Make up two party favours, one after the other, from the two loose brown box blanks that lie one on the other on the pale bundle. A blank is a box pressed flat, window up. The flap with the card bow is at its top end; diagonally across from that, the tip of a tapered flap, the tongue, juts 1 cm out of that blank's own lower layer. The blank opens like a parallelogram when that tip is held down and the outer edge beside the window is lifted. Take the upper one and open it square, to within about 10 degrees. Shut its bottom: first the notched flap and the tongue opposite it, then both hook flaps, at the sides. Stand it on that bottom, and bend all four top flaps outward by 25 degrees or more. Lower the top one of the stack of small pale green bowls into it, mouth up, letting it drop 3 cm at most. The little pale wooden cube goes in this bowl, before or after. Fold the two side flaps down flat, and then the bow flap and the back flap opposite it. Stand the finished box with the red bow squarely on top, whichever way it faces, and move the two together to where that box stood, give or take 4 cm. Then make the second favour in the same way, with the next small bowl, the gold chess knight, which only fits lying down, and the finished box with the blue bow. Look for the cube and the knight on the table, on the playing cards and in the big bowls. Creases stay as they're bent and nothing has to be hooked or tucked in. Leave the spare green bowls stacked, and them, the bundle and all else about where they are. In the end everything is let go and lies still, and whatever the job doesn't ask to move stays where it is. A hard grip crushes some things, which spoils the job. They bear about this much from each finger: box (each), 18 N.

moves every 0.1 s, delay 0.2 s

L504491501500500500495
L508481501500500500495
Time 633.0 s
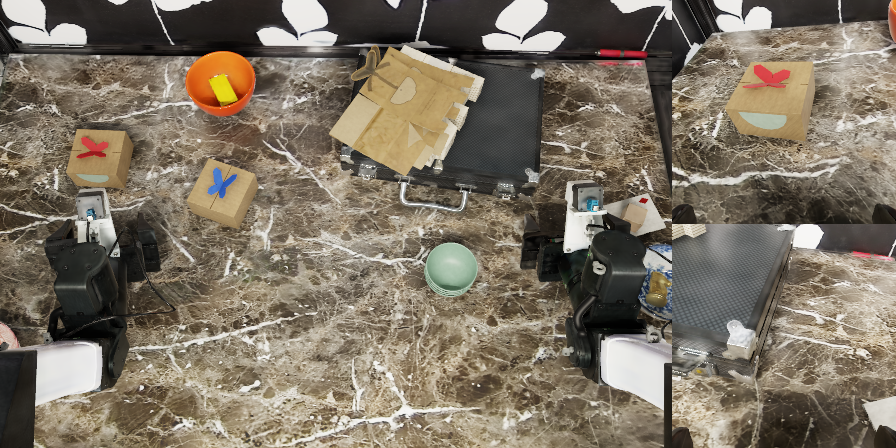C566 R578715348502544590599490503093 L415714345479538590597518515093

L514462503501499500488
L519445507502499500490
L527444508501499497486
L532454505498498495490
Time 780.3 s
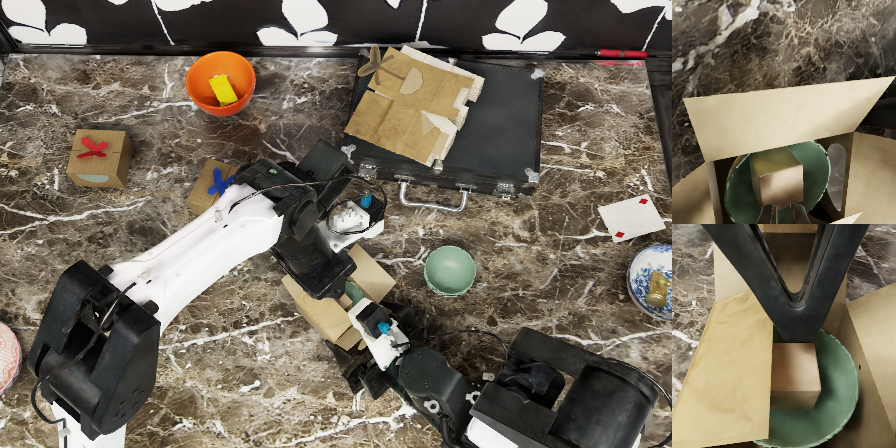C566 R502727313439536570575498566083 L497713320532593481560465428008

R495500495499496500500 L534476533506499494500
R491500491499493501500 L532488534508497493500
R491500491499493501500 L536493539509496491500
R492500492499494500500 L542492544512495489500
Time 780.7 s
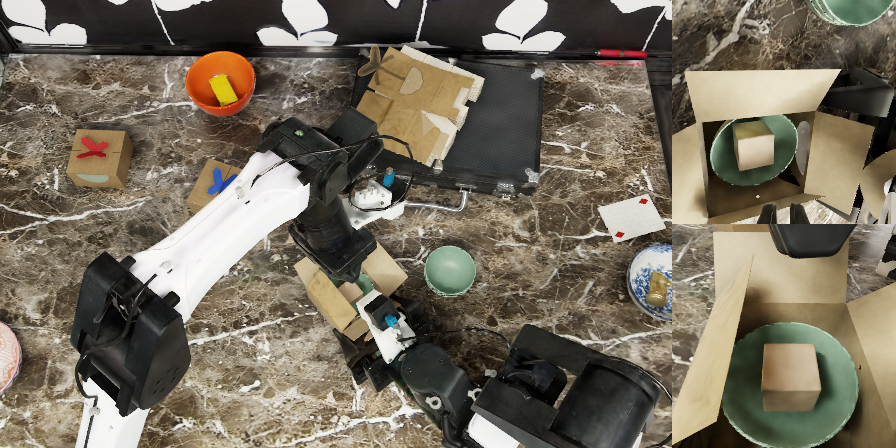C566 R505727316444536575579497561083 L503705323527593476560464428008

R494500494500495500500 L543489545513496487500
R495500495500496500500 L537501539511497489500
R496500496 L530514534509498491500
R498500498 L523525527506499494500
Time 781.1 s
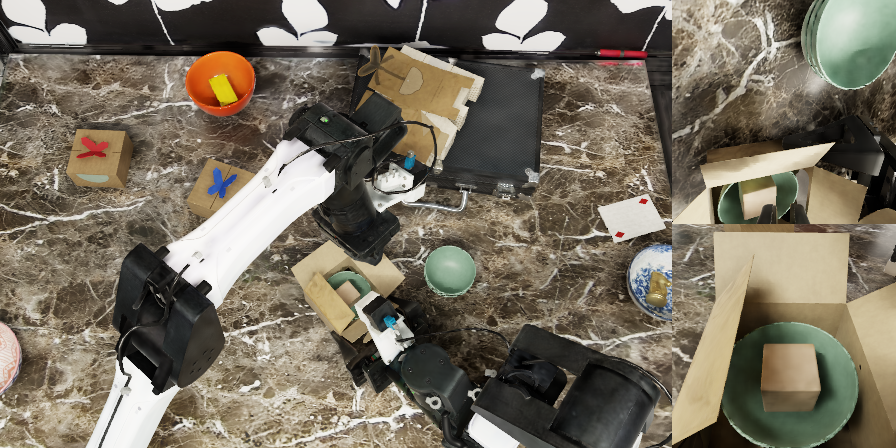C566 R504727315442536573578498563083 L511706330529593478561464429008

L520530524505501495500
L517518522506501494500
L514505519508501494500
L508486514509502492500
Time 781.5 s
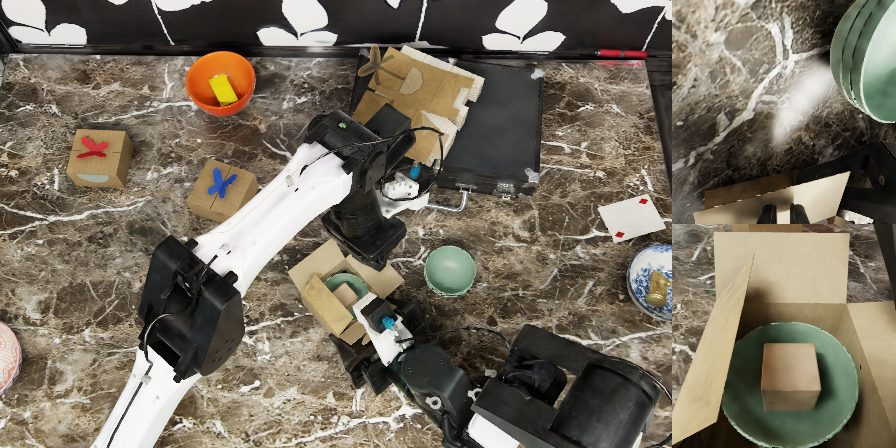C566 R503727315441536572577498564083 L512717330525593473563463431008

L502476509510502492500
L495470503510502492500
L490465498509501492500
R504500504500503500500 L488467498510500491500
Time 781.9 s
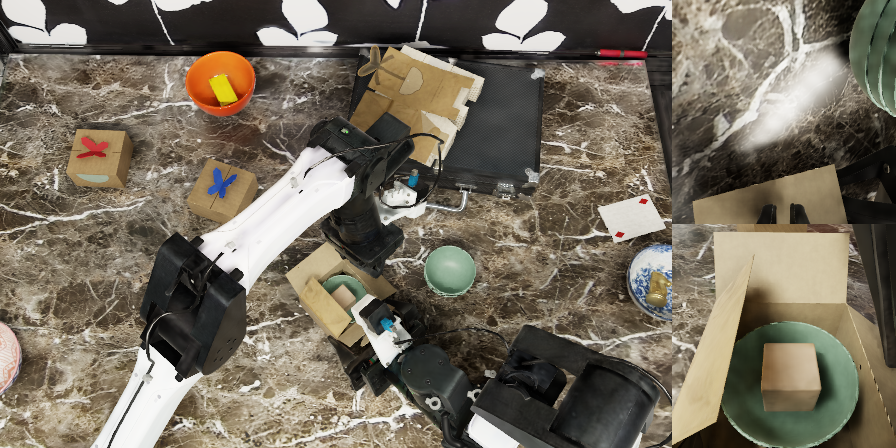C566 R502727314439536570575498566083 L510719328523593471562463431008

R505500506500504500500 L489472499511500491500
R505500505500504500500 L497479509512500490500
R503500504 L503484519515499488500
R502500502 L506488522516499487500
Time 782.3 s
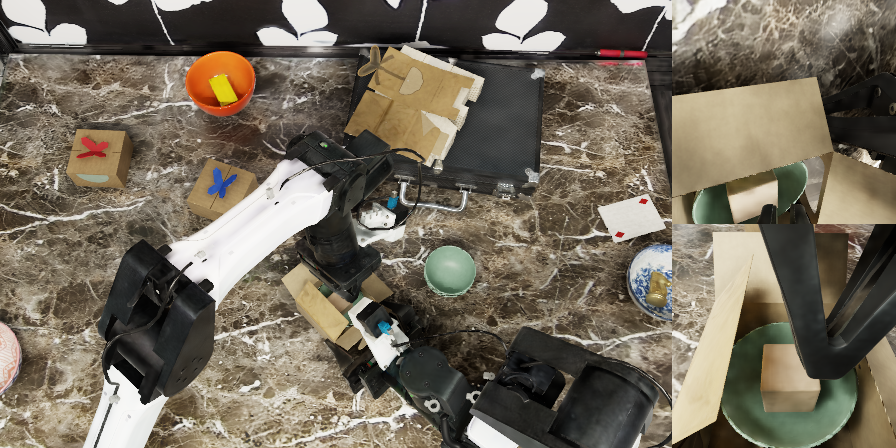C566 R502727313439536570575498566083 L501715318518592466563462432008

L503490519515499488500
L502491518513499490500
L503493520511499492500
L505495521510499493500
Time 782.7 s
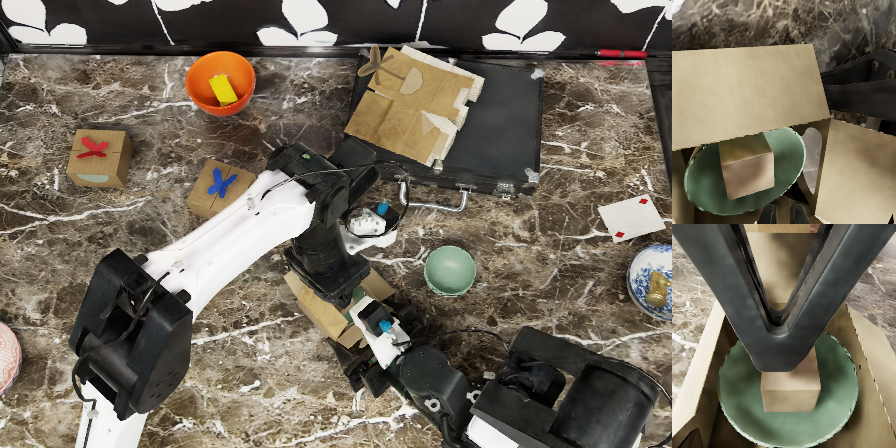C566 R502727314439536571575497566083 L499713316523593470561462430008

L506499522510499493500
L505502522509499494500
L504501521509499494500
L503503520508499495500
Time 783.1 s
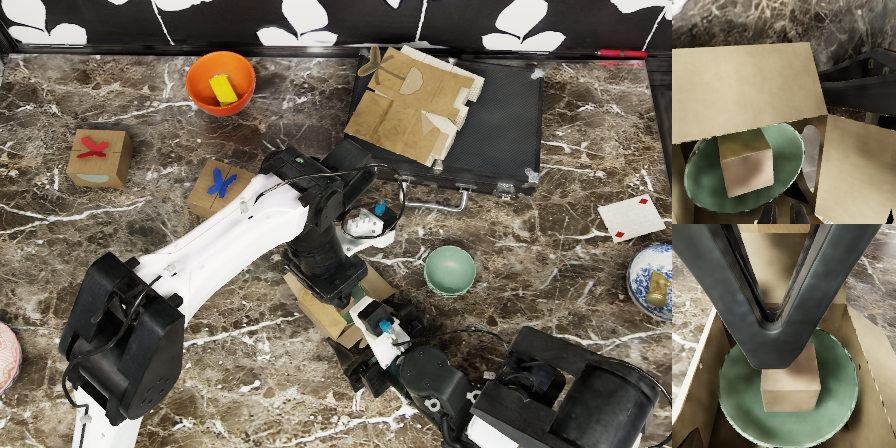C566 R502727314439536571575497566083 L499713316525593471560462430008

L503505519508499496500
L501507517507499497500
L500508516507499497500
L499507515506499498500
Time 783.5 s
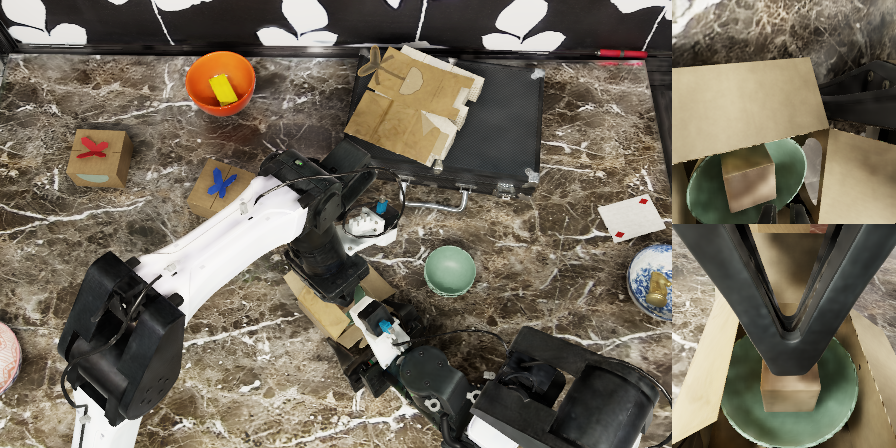C566 R502727314439536571575497566083 L500715317528592473559462429008

L498504513505499499500
L496502511504499500500
L496501511504499500500
L496501511504499500500
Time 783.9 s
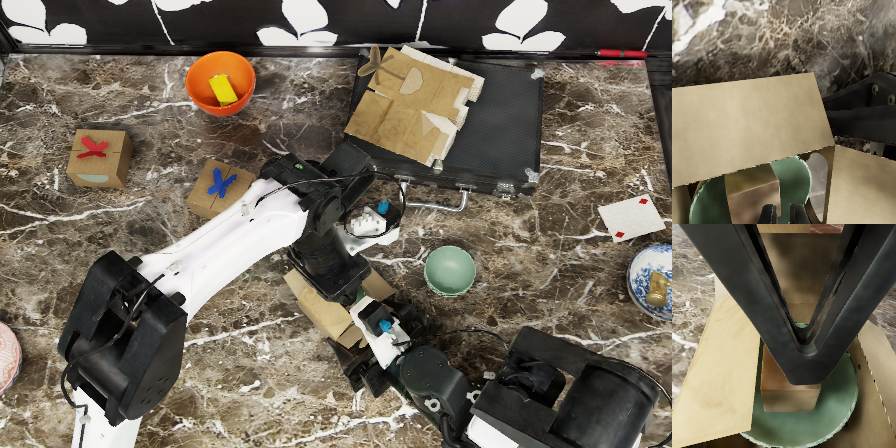C566 R502727314439536571575497566083 L501716318529592475558462428008

L496501511504499500500
L496501511504499500500
L496501511504499500500
L496501511504499500500
L497500514504498500500
L498499516504498500500
L500497520504498500500
L501496523504497500500
L503496526504497499500
L503497525506497498500
L503496528507497497500
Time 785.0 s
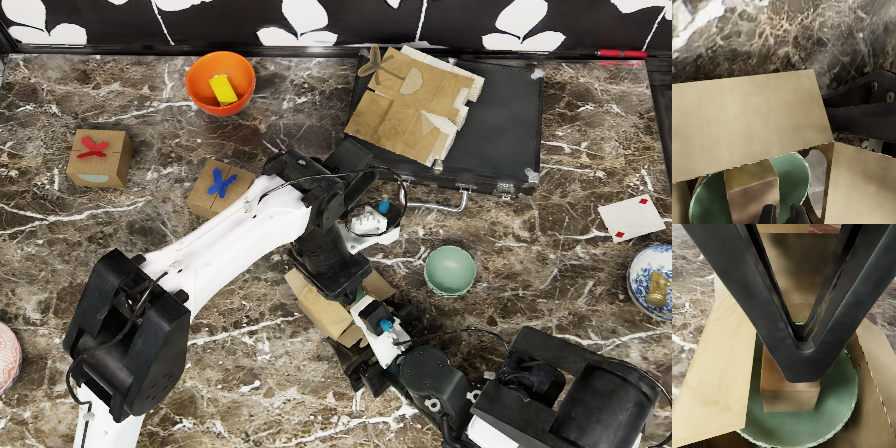C566 R502727314439536571576498565083 L501716318528592473559461429008

L503495530508497497500
L504495532508497497500
L505495533508497496500
R498500498 L506495531509498496500
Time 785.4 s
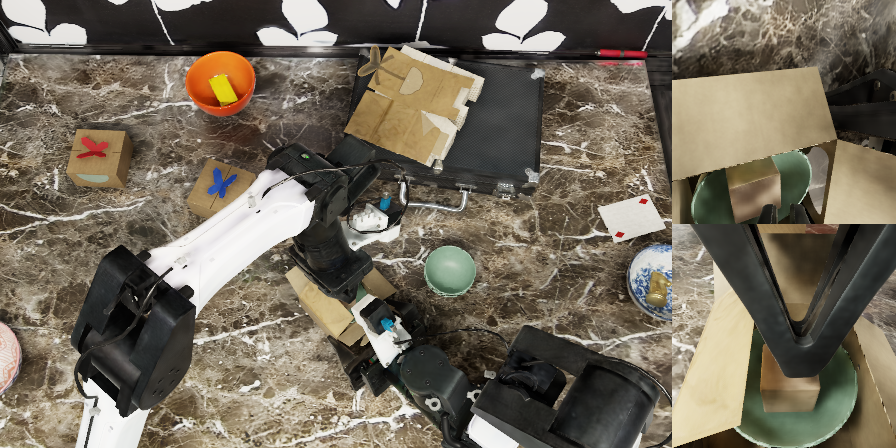C566 R503727314440536572576498565083 L501715319526592471560461430008

R498500497 L506495529509498495500
R497500497 L507495528510498495500
R497500497 L507496528510498494500
R497500497 L508496528510498494500
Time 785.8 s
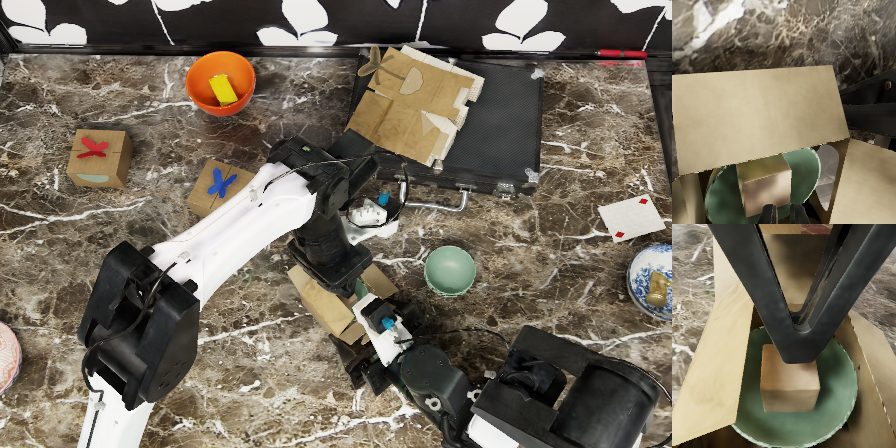C566 R503727314441536572577498564083 L501715320525592470561461431008

R497500497 L508496528510498494500
R497500497 L508496526510499494500
R497501497 L510496521509500494500
R497501497 L511497514507501495500
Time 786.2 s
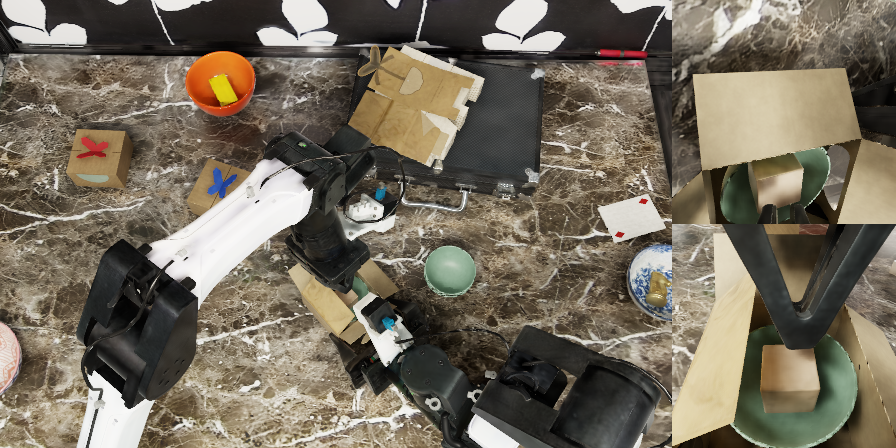C566 R503727315441536573577498563083 L500715323525593473562463431008

R498501497 L510497509505501496500
R498501498 L507498505503501497500
R498501498 L505500501
R498501498 L503500499
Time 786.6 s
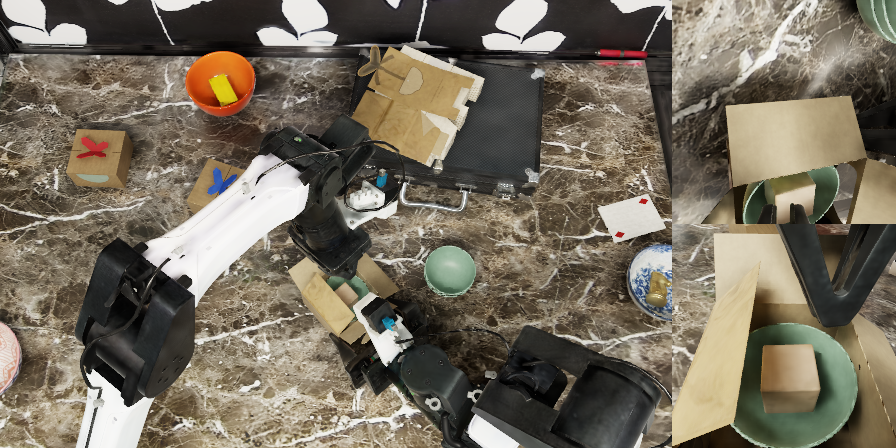C566 R503727315441536573577498563083 L501715327529593478561465429008

R498501498 L501500498
L500500498
L500500498
L500500498
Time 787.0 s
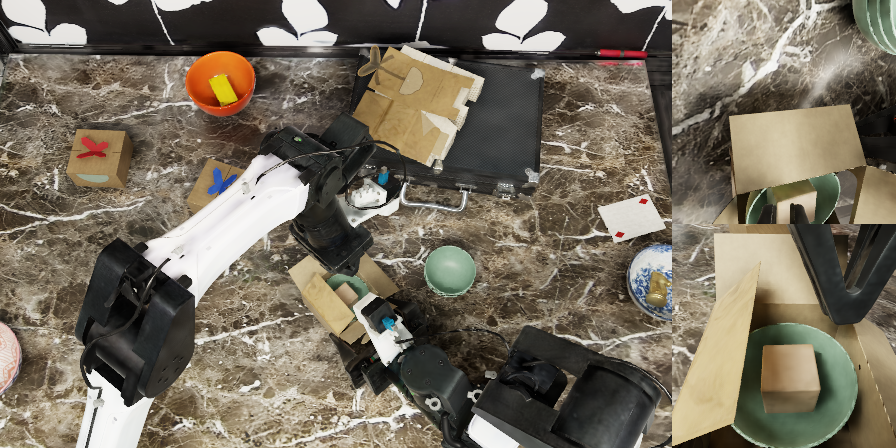C566 R503727315441536573577498563083 L502715328530593480560465428008

L500500498
L500500498
L500500498
L500500498
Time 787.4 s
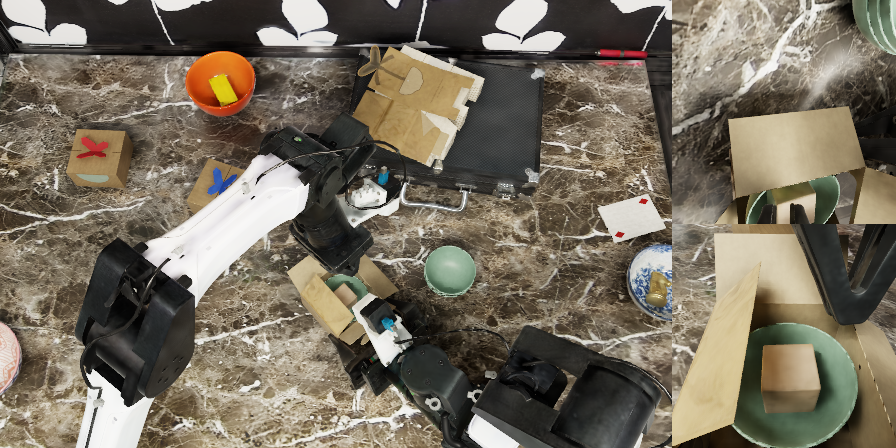C566 R503727314441536572577498564083 L502715328530593479560465428008

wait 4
R500500500500500500504 L502503500499501500500
L505505501499502501500
R500501500500500500509 L505504501
R501501501500500500507 L504502501
R501500501 L502499500
L502497501
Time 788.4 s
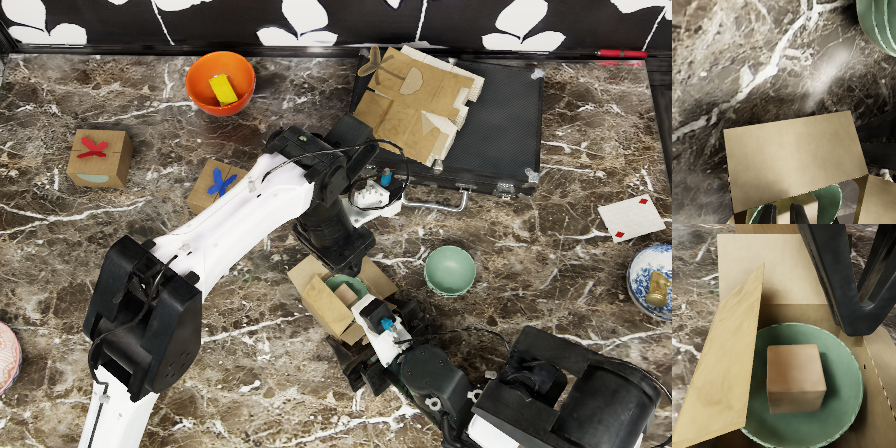C566 R503727314440536571576498565091 L503716328529593478560464429008

L502497501
L502498501
R501500501
R502500501
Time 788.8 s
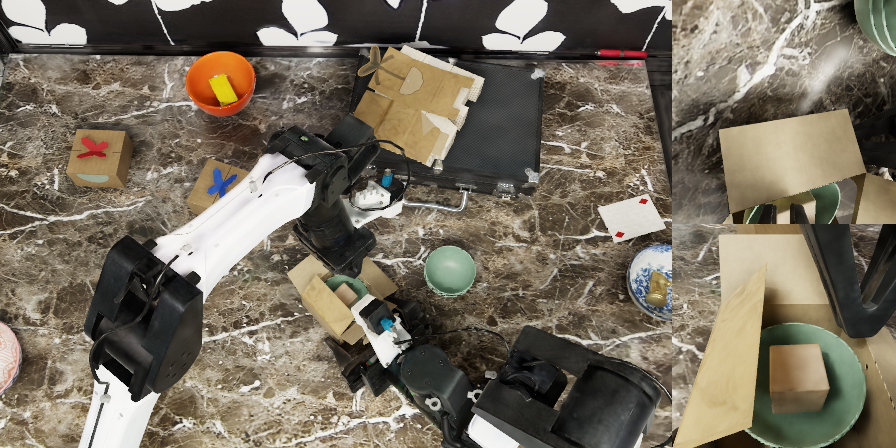C566 R502727314440536571576498565092 L503716328529593477560464428008

R502496501
R502491501
R501492501
R501490501
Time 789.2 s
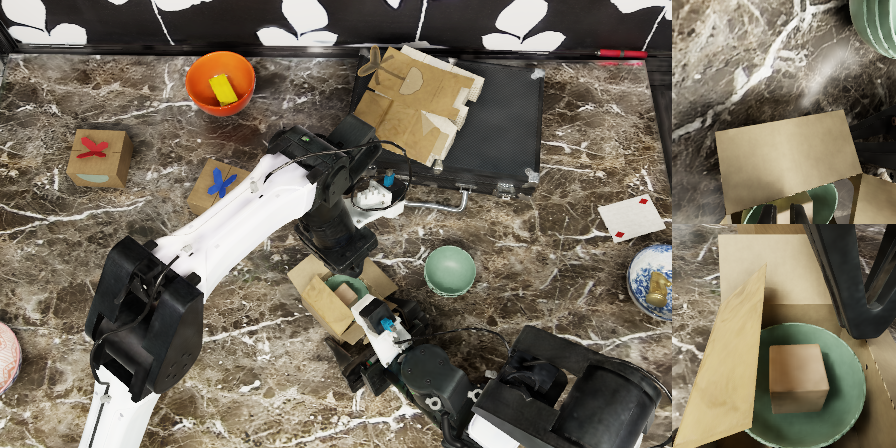C566 R503727314439536571576498565092 L503716328529593478559464428008

R502492500
R502492500
R502491500
R502491500
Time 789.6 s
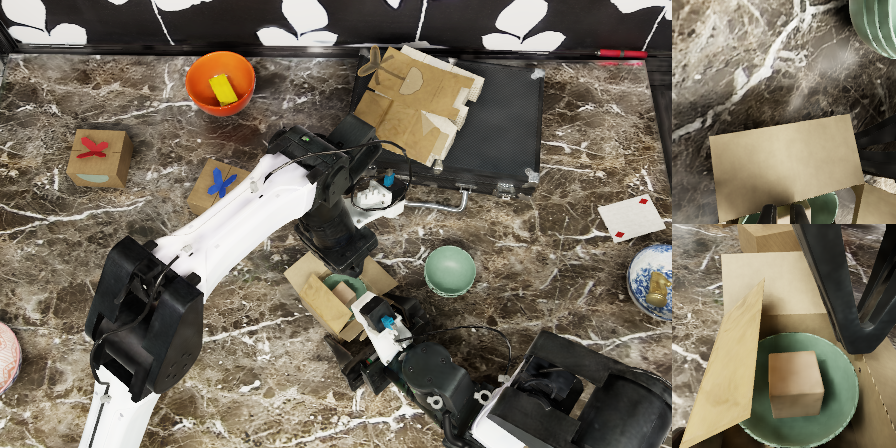C566 R502724314439535571576498565092 L504716328529593478559464428008

R502491501
R501493501
R501496501
R501498501
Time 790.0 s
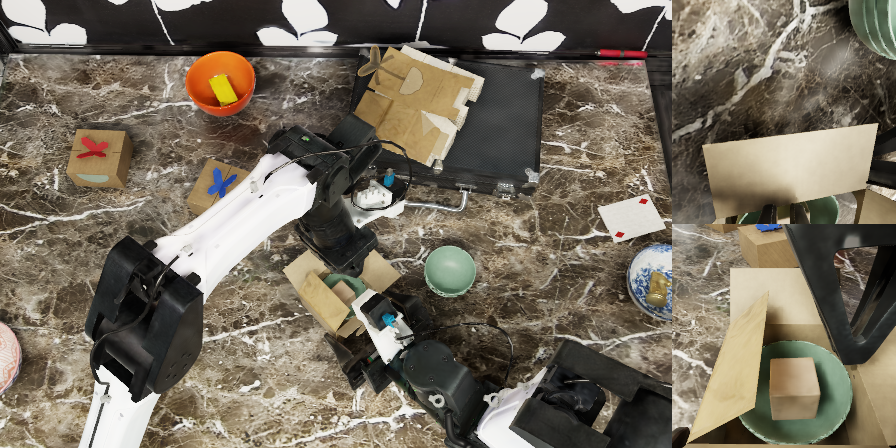C566 R503721314439535571576498566092 L504716328529593478559464428008

R501497502
R501497502
R500496502
R500496502
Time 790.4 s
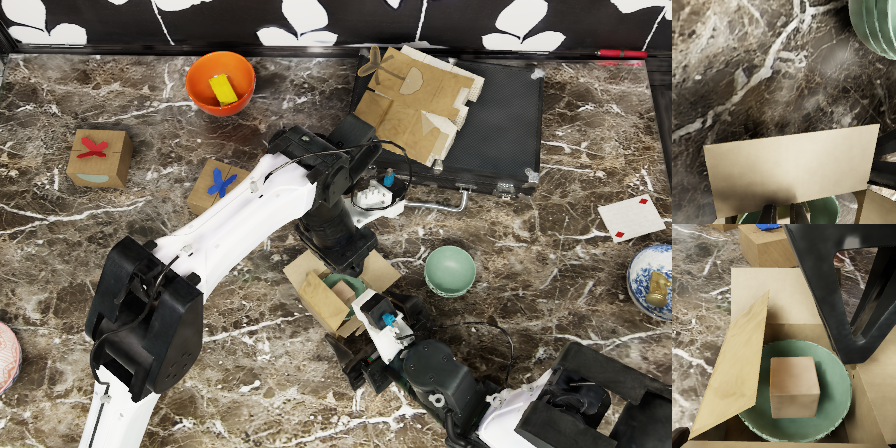C566 R503721314439536571575498566092 L504716328529593478559464428008

R499496501
R499497502
R499497502
R499497501
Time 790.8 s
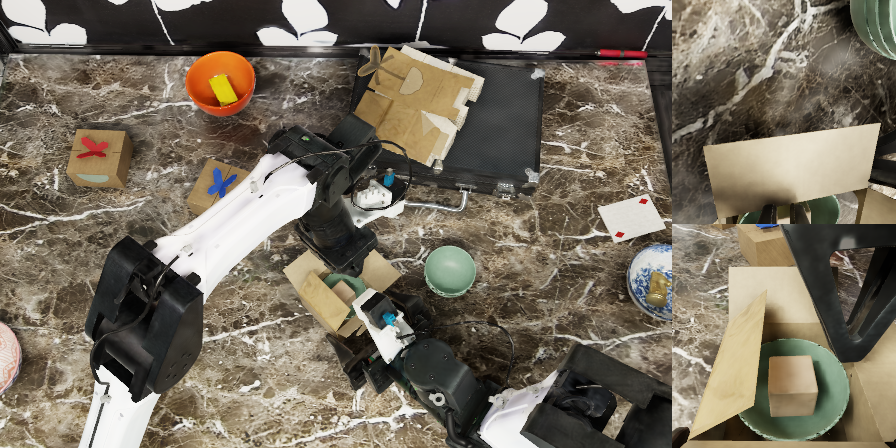C566 R503721314440537571576498565092 L503716328529593478559464428008

R499498500
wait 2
R500502500
R500505500
R499509500
R500514500
R503513497500494500500 L502499496
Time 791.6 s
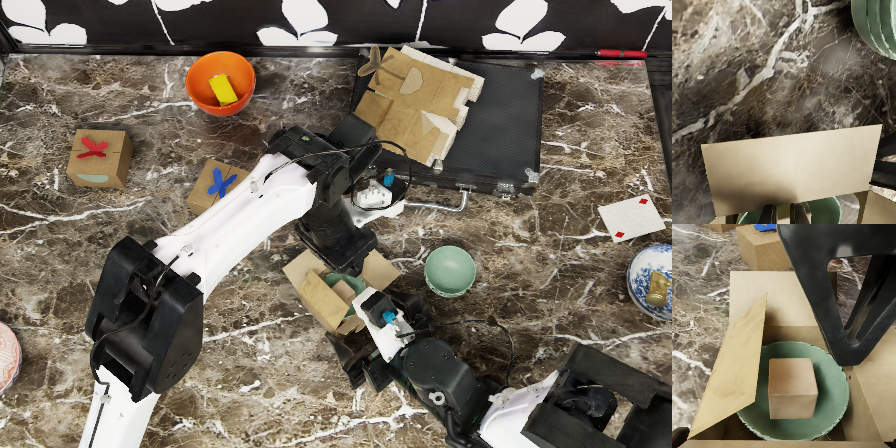C566 R503721314440536571576498565092 L503716328529593478559465428008

R506509495500487500500 L504498493
R508506491500482500500 L506498490
R508508486500477499500 L507499489
R507507487499481499500 L505499492
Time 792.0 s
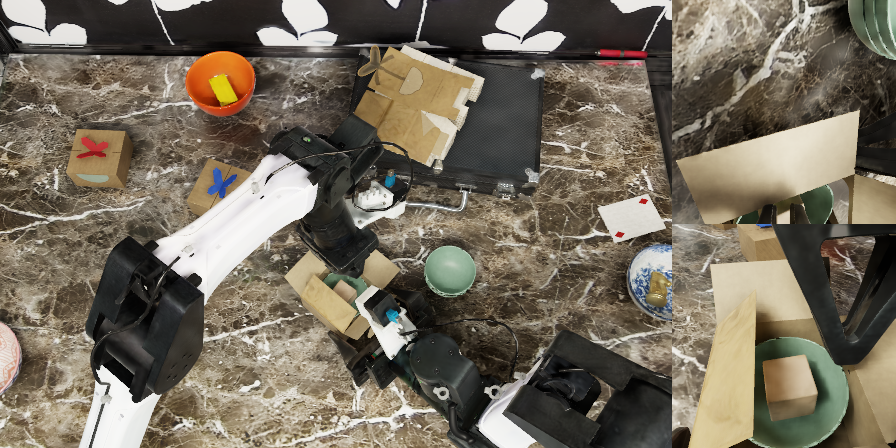C566 R504723316437535569573498568093 L504716328529593478559465427008

R508507491499486499500 L502498497
R504507491499490499500 L500496500502498498500
R502507490499493499500 L500496500502498498500
R501505490498495499500 L500494500502498498500
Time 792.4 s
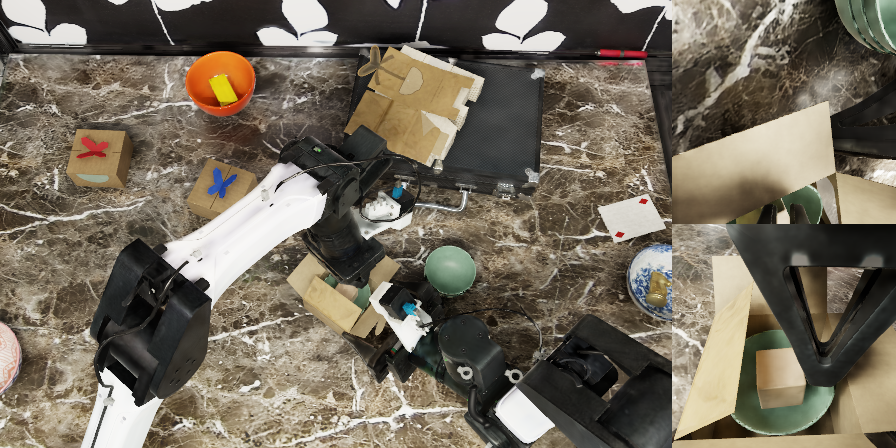C566 R507723316428535561564498577093 L505718325528593476558464427008

R502504490498496499500 L500490502502498498500
R502500491498497499500 L500490501
R502497491498497499500 L500489501
R502499492497497499500 L500489501
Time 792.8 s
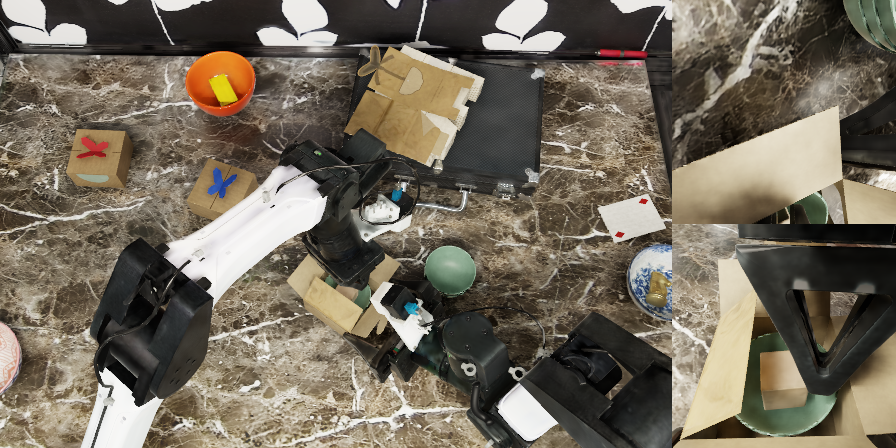C566 R507722316426534559562498579093 L505719325528593476558464427008

R502500492497498498500 L500490501
R503503492497498498500 L500491501
R503504492496498497500 L500492501
R503504493496498497500 L500495500
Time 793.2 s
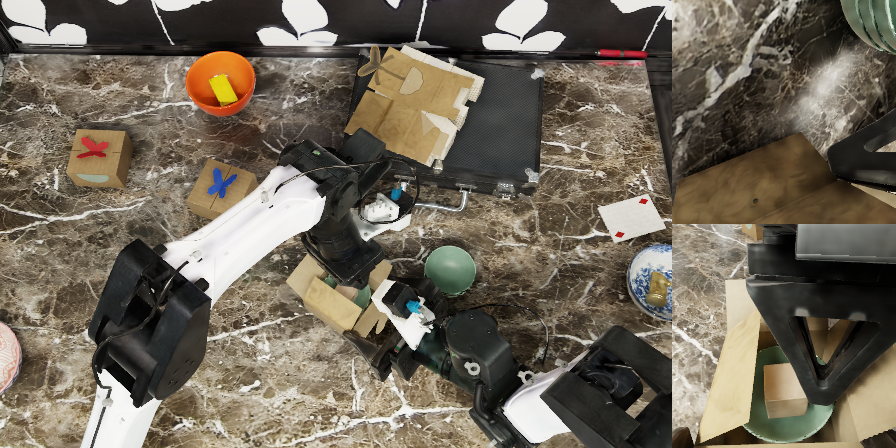C566 R507718316426532559561498579093 L505718325528593477559464427008

R503504493496498497500
R502504493496498497500
R502507494496498497500
R501508495497498498500
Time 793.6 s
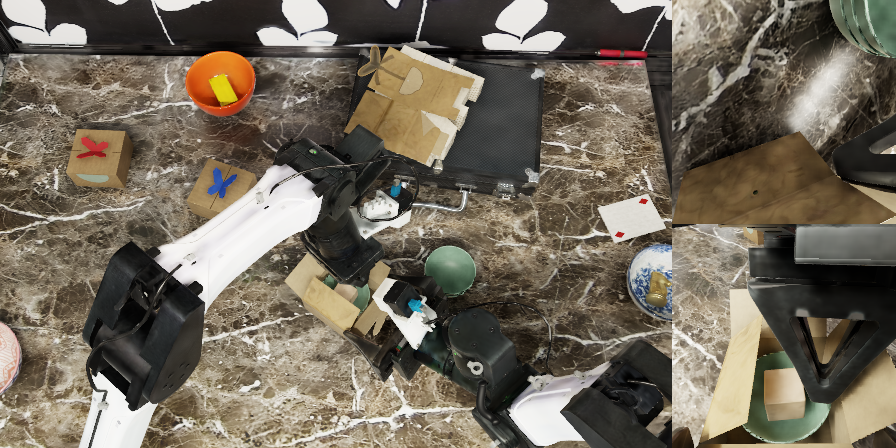C566 R507716315425532558561498579093 L505716325529593478559465427008

R501509495497499498500
R501509495497499498500
R501509495497499498500
R501509496497499498500
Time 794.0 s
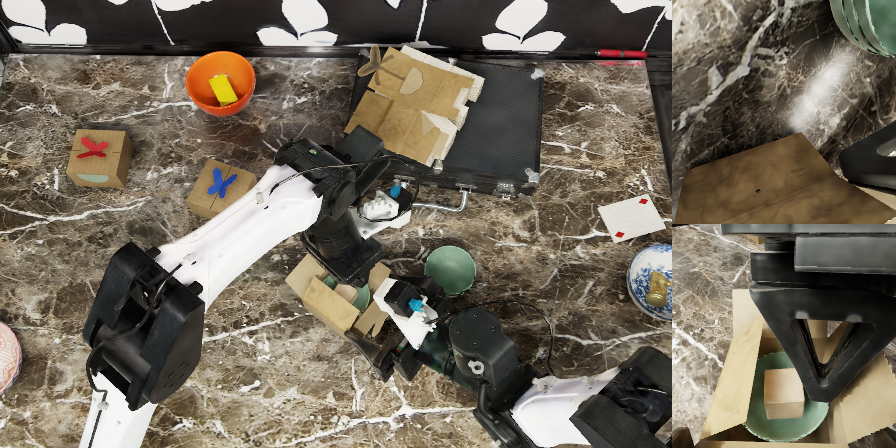C566 R508716315426533558561498579093 L505716325529593478559465427008

R501509496497499498500
R501508496497499498500
R500507496
R500506497
R501504498
R501503499
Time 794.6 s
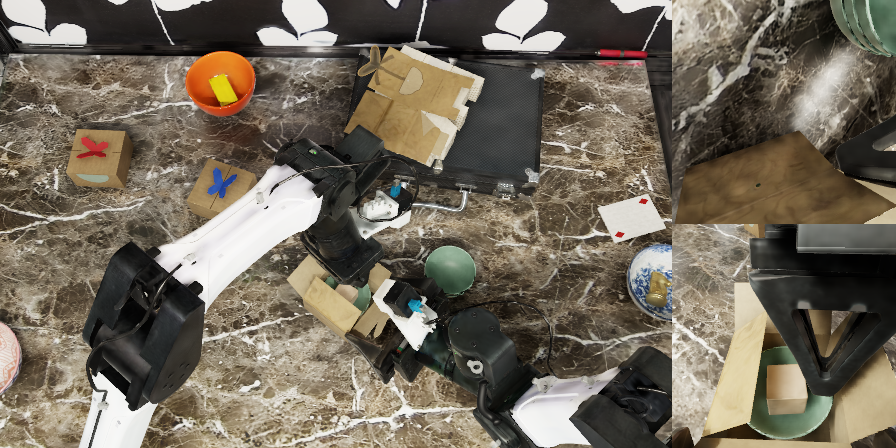C566 R508717314426535557561498580093 L505716325529593478559465427008

R501502499
R500502499
hold
hold
hold
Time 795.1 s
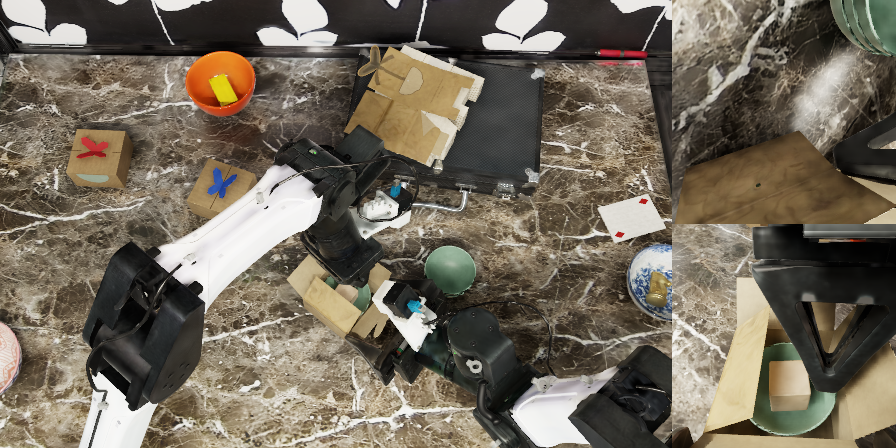C566 R508718314426536556560499580093 L505716325529593478559465427008

hold
R501503500
R501506499501502500500
R500510498501503501500
R499509499502505502500
